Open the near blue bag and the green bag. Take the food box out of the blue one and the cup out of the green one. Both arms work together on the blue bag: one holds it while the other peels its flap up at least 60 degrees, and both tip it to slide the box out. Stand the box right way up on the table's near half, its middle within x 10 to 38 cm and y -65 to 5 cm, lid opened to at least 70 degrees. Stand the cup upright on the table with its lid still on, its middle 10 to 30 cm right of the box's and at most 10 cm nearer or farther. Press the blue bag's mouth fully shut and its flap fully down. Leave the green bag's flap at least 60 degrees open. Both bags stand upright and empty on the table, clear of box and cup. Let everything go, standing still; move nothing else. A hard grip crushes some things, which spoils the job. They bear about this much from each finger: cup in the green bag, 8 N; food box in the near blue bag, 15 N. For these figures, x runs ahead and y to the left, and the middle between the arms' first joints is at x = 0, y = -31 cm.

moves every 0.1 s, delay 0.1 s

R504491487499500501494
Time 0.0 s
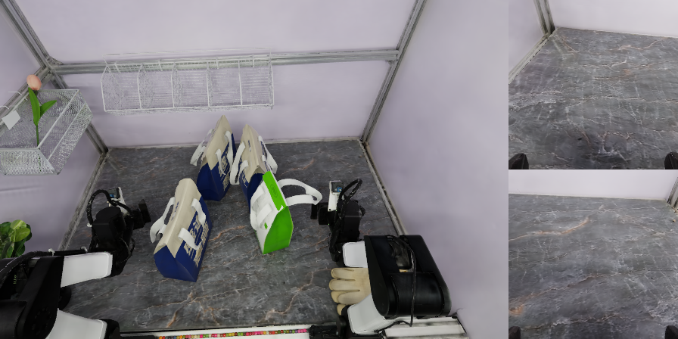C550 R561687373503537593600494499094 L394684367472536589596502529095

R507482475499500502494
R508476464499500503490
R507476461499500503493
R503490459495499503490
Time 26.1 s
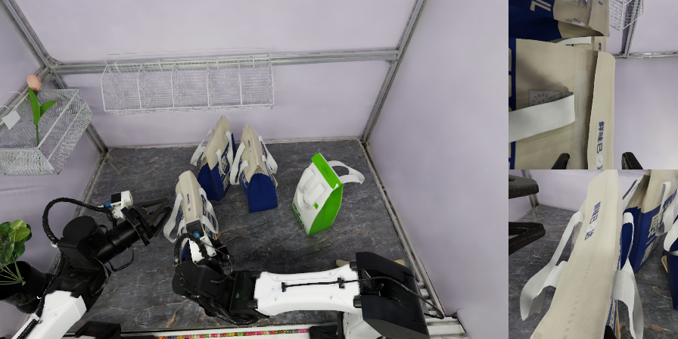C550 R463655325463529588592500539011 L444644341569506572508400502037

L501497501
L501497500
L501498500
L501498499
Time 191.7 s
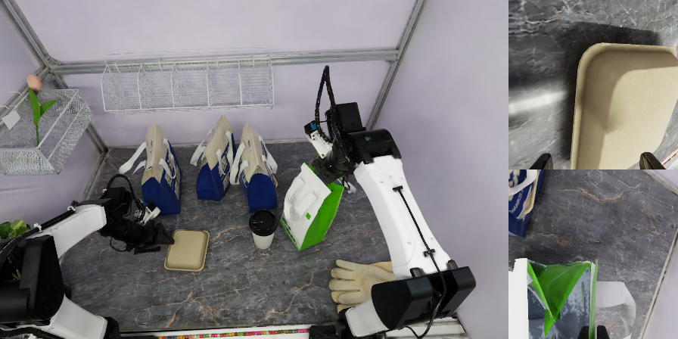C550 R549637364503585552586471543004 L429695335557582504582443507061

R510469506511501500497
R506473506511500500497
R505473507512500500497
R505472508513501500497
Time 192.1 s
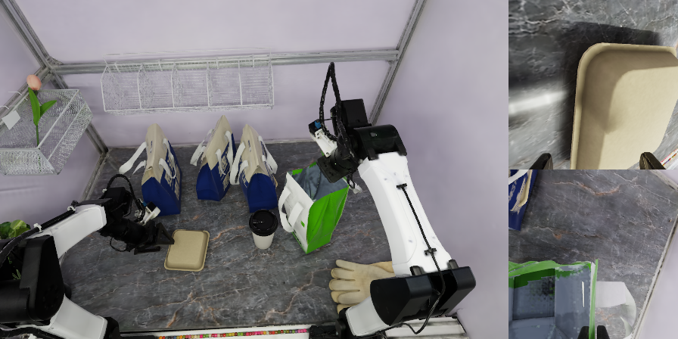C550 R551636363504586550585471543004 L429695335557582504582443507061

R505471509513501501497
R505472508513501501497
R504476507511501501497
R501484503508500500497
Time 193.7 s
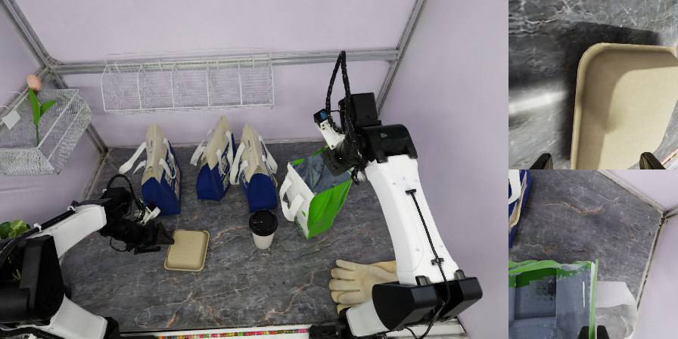C550 R553628365504580560586467539004 L429695335557582504582443507061

hold
hold
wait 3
R504508500501500497497
R507514501502500495497
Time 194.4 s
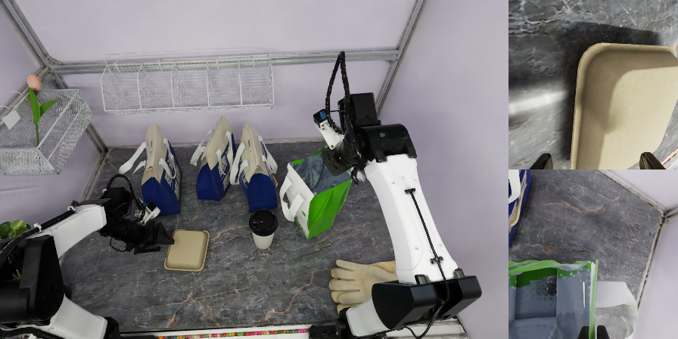C550 R553629366504580560586467539004 L429695335557582504582443507061

R508517502503500494497
R506505502505499495497
R504497503507499497497
R503497503507499498497
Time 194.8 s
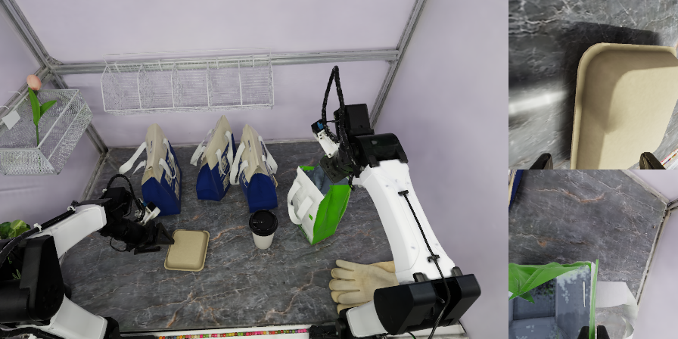C550 R554636366508581558584464539004 L429695335557582504582443507061

R502498501505499498497
R502499501504500499497
R501500501504500499497
R501500500504500499497
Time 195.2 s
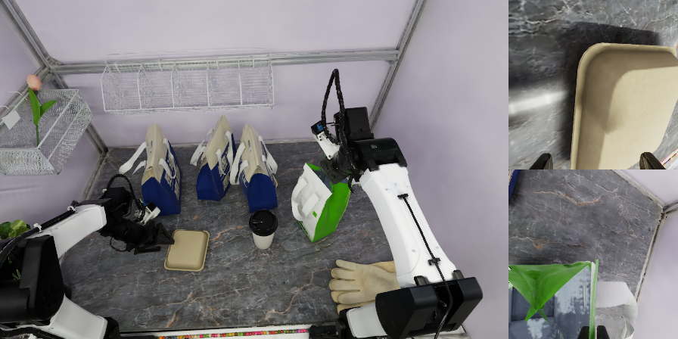C550 R554638366509580560584462539004 L429695335557582504582443507061

R501501499504499499497
R501503500503499499497
R501503501
R500502502
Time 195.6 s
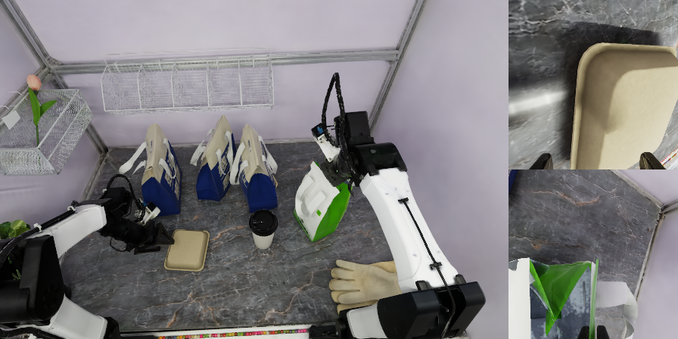C550 R555638366509579561584461538004 L429695335557582504582443507061

R500502502
R500502502
R500502502
R500502502
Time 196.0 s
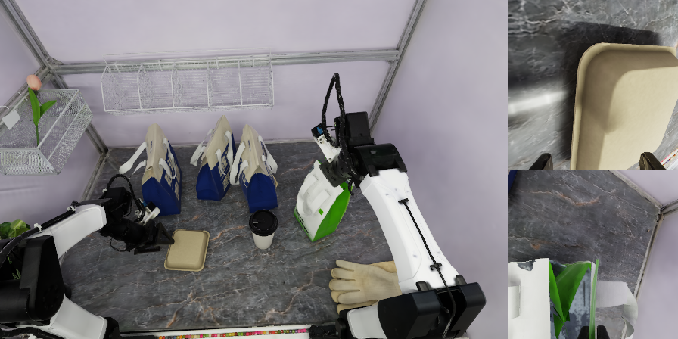C550 R555638366509578561583460538004 L429695335557582504582443507061

R500502502
R499502502
R499501501
hold
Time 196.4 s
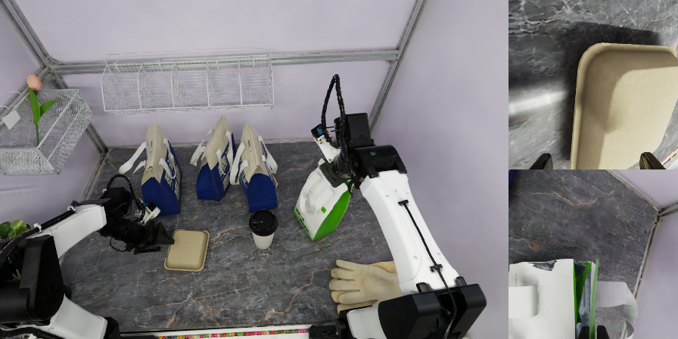C550 R555639366510578562583459538004 L429695335557582504582443507061

hold
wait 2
R499501500500500501514
R499500500500500501506
R499499499499500500509
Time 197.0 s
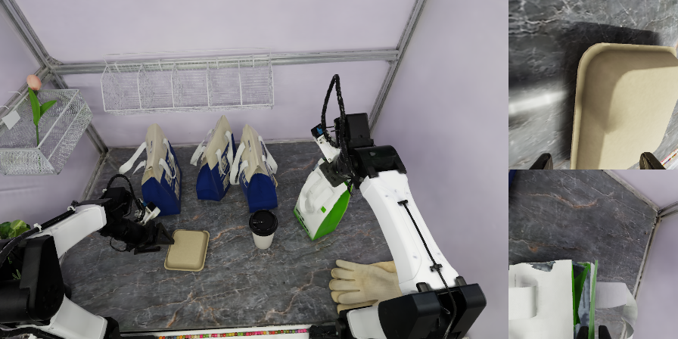C550 R555639367510577563583459538009 L429695335557582504582443507061

R499495498
R499495498
R500495498
R500494497
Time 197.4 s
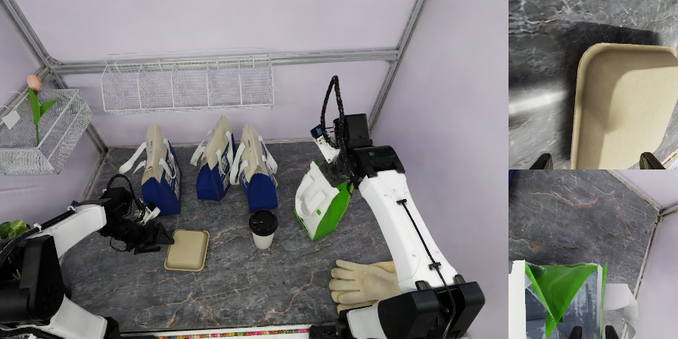C550 R555640367510578562583459538014 L429695335557582504582443507061

R500493497
R500494497
R500494498
R500497498
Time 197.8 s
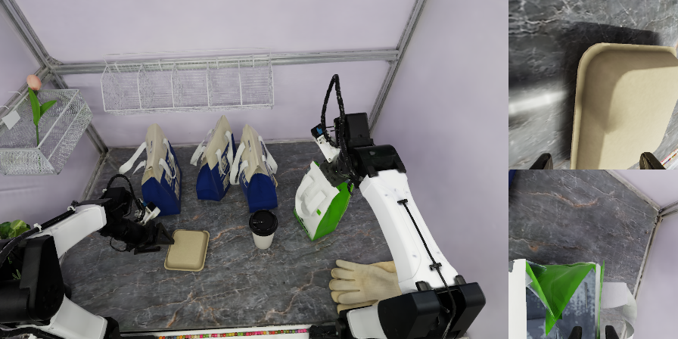C550 R555639366510578562583459538014 L429695335557582504582443507061

hold
hold
hold
hold
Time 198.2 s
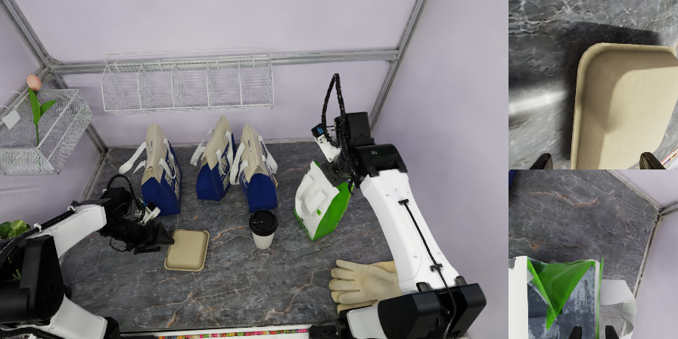C550 R555638366510578562583460538014 L429695335557582504582443507061

hold
R498494499501500500514
R497490497501500500514
R496480492501500500511
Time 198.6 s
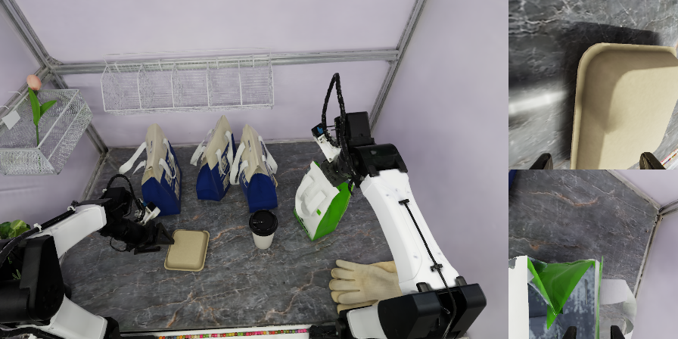C550 R555637366509578562583460538024 L429695335557582504582443507061

R496475486
R497470479
R498470473
R488481472497501507500
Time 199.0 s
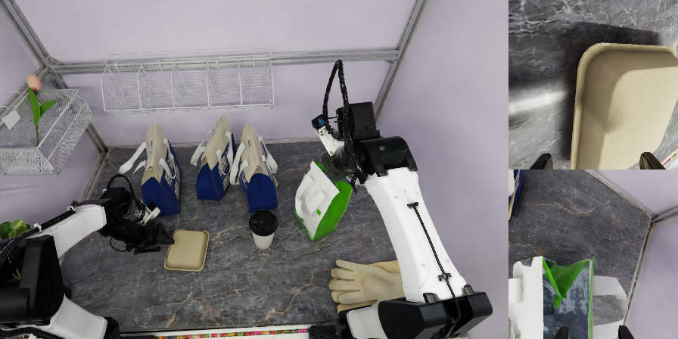C550 R553627363508576565583459537031 L429695335557582504582443507061

R478493473496501515500
R468503473495500522495
R461502473495500526495
R457502471495500528494
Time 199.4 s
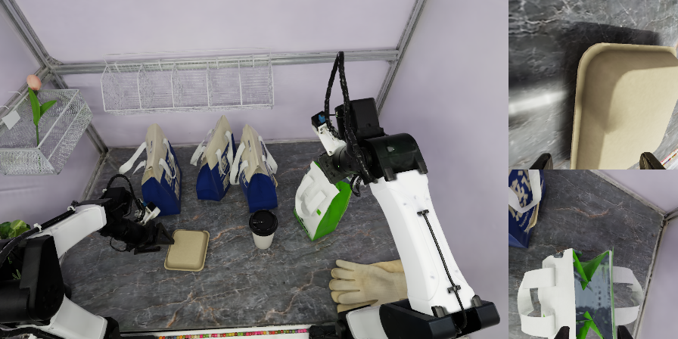C550 R547623356499578563588471537029 L429695335557582504582443507061

R455504470493499529500
R452513468488500527495
R450517468485500526500
R445532470483501518495
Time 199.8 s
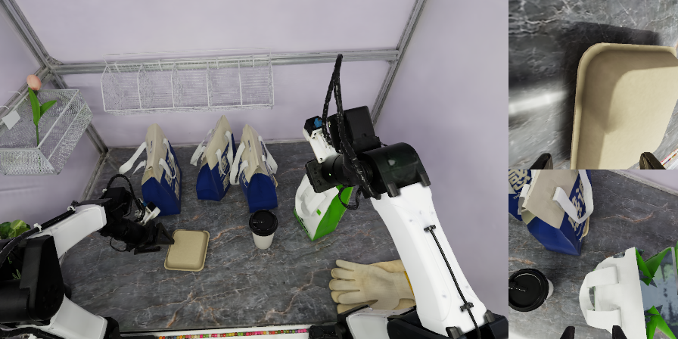C550 R533623348478578558592497540022 L429695335557582504582443507061

R444543472483501511500
R444550479489501503495
R447550488497503497500
R449549496506505494495
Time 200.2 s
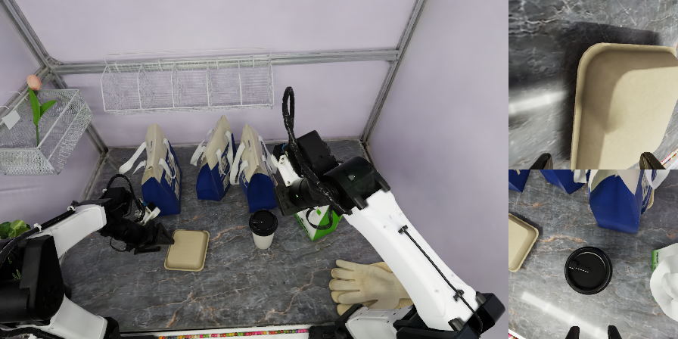C550 R514637336468585541589512544017 L429695335557582504582443507061

R449548501512505494500
R448546505517506497495
R447542508520507500500
R447541516519509505500
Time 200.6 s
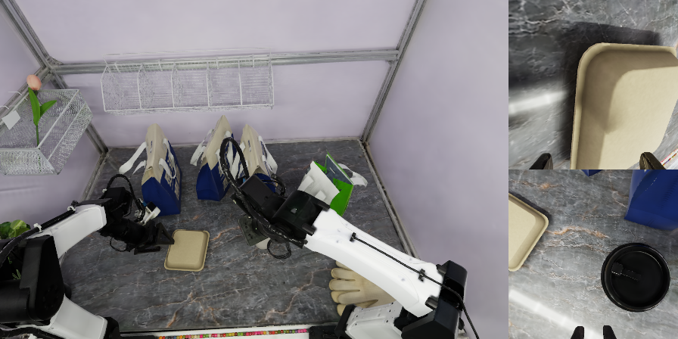C550 R496655330474585545588502548010 L429695335557582504582443507061

R448541523517511508500
R454547528513511508500
R458552527510509506500
R463558523508507505491
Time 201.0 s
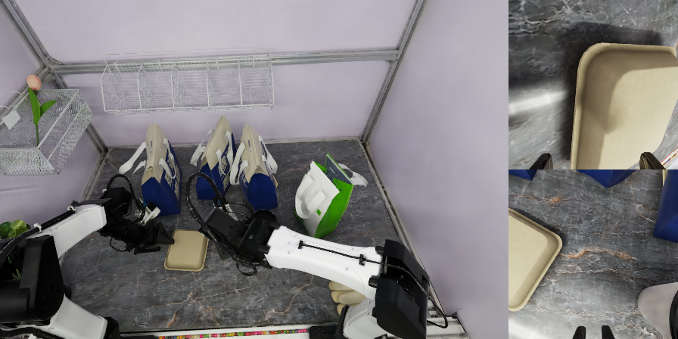C550 R480673333476580555590498543009 L429695335557582504582443507061

R466561521506505504491
R474549515505504504500
R480536510505503504500
R484525506505502504500
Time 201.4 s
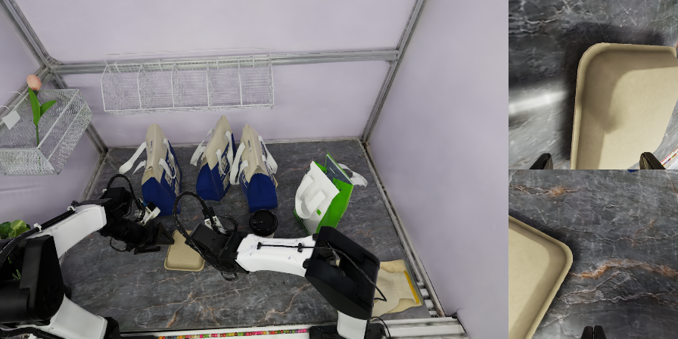C550 R471691337478579557592498540000 L429695335557582504582443507061

R486524504505502503500
R494520503504502501500
R500513503503502499500
R504505503503502499500
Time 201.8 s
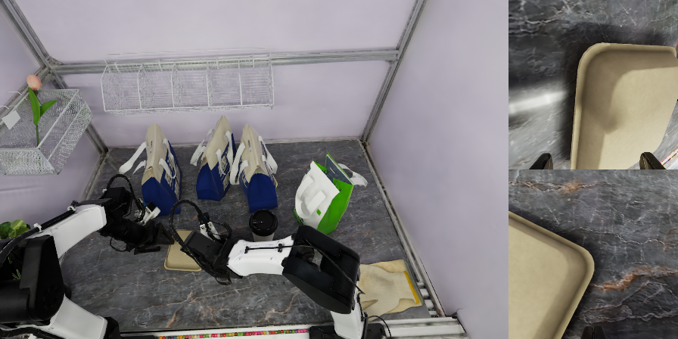C550 R465699337475577559592500539000 L429695335557582504582443507061

R505503503503502499500
R505504502503502499500
R505504502503501498500
R506505501
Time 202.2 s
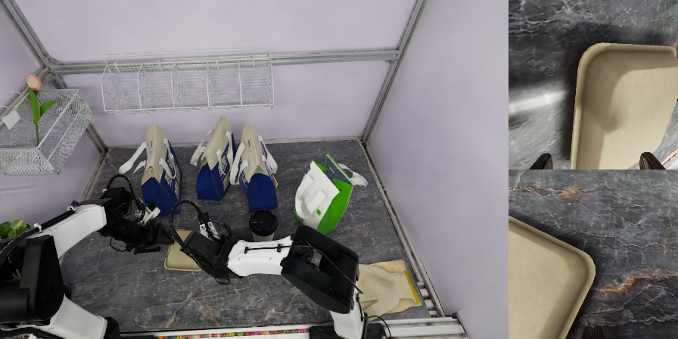C550 R464699338474576560592501538000 L429695335557582504582443507061

R505504500
R503503500
R501502499
hold
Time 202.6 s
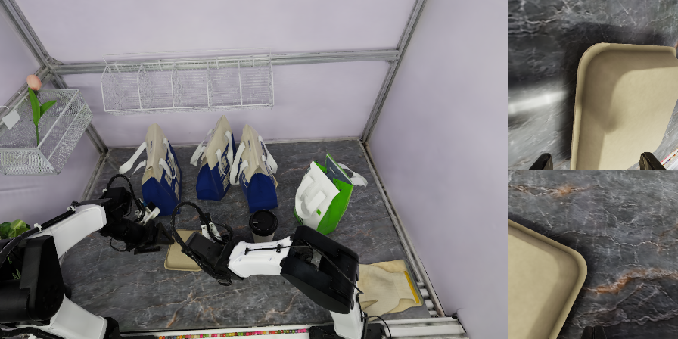C550 R466700338476575562593499537000 L429695335557582504582443507061

R500502499
hold
hold
hold
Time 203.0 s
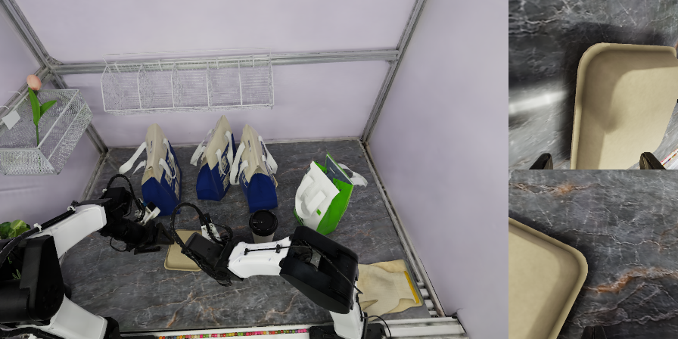C550 R466700338476575562593499537000 L429695335557582504582443507061

hold
R495504499 L511501499
R490507498 L521502498
R490506498 L520502497500499500500
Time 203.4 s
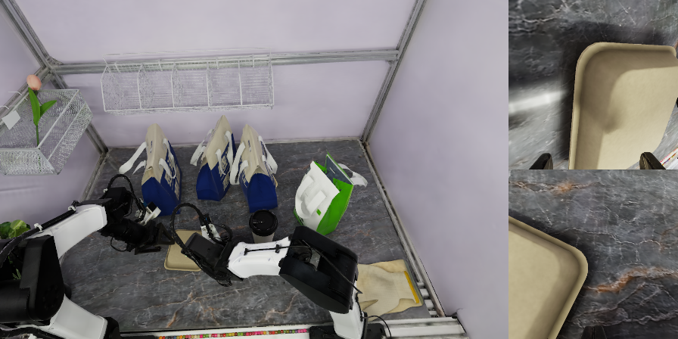C550 R466700338476575562593498538000 L430695335557582503582443507061

R485502499 L516501499
R480497502501501504500 L512499502501496500500
R481495503501501505500 L508497503502497500500
R487494503501501504500 L509497502
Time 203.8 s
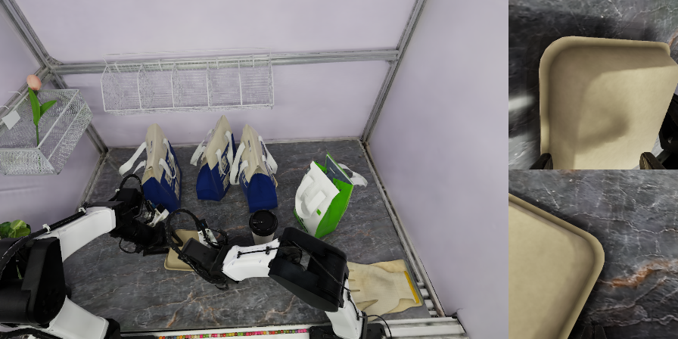C550 R463705336478577560592496540000 L436696334557582501582443508061

R492493503501502504500 L508498502
R493492503501502504500 L510498501
R493492503501502504500 L510498501
R493493503501502503500 L507499501
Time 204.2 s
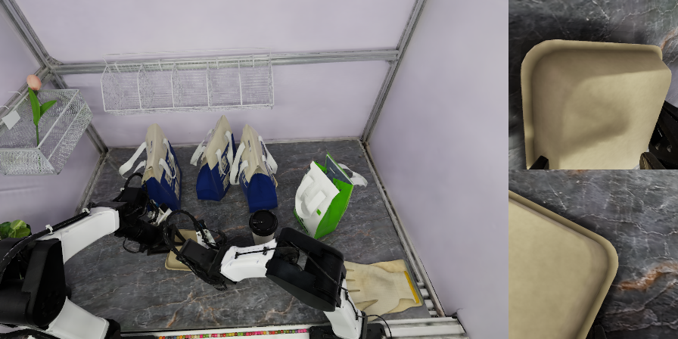C550 R462706336477576560592496540000 L439696334557582502582443508061

R494493503501501503500 L504501501
R495495502 L502503500
R492496501 L502504500
R490496500 L503505500
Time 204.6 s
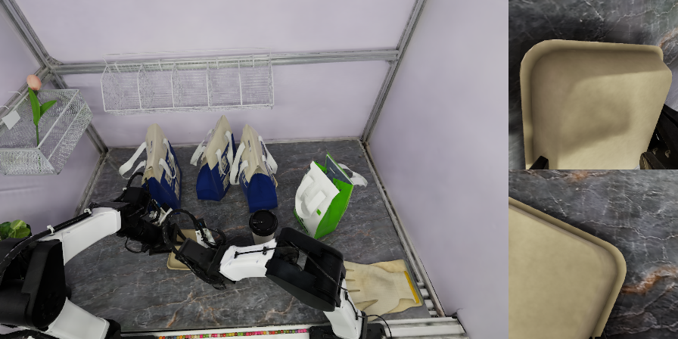C550 R462705337477576561592497538000 L440696334557582502581443509061

R489497500 L503506500
R489497499499499503500 L503505500
R489496498499498504500 L503505499
R489496498499498504500 L503505499
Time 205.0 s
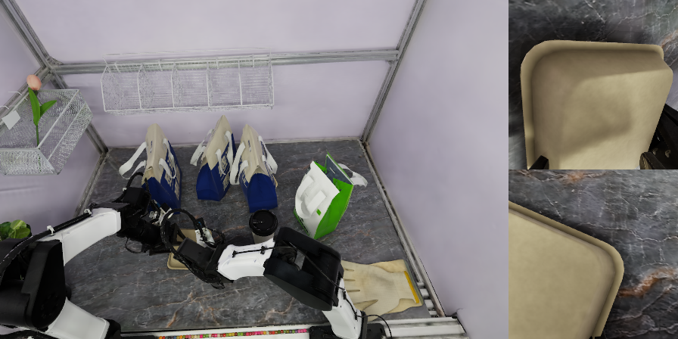C550 R462705338480576562593495536000 L440696335557582503581443510061

R489496498500498504500 L503505499
R489496498500498504500 L503505499
R489496498500498504500 L503504499
R489496498500498504500 L503504499
